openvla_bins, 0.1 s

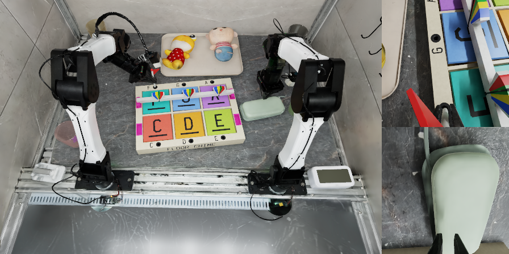R 296 -128 921, 3 55 83, 22 81 -55, 14. L -152 -191 931, 67 36 64, -2 88 -47, 7. Camera 840, 1 -45 -89

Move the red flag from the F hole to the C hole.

128 128 128 128 128 128 38 128 129 128 128 128 128 13
